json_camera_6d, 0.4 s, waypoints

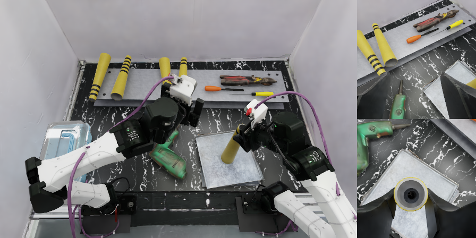R 208 49 789, -58 -30 75, 73 -60 33, 35. L 31 -56 716, 48 -64 60, 87 44 -23, 71. Camera 940, -1 -51 -86
{"right": {"position": [0.208, 0.049, 0.789], "rotation": [-0.357, -0.740, -0.569, 0.728, -0.603, 0.327], "gripper": 0.035}, "left": {"position": [0.031, -0.056, 0.716], "rotation": [0.116, -0.633, -0.765, 0.868, 0.439, -0.232], "gripper": 0.071}}

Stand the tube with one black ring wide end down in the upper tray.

{"right": {"position": [0.207, 0.047, 0.788], "rotation": [-0.363, -0.741, -0.565, 0.731, -0.603, 0.320], "gripper": 0.050}, "left": {"position": [0.032, -0.055, 0.717], "rotation": [0.120, -0.638, -0.761, 0.869, 0.439, -0.230], "gripper": 0.072}}
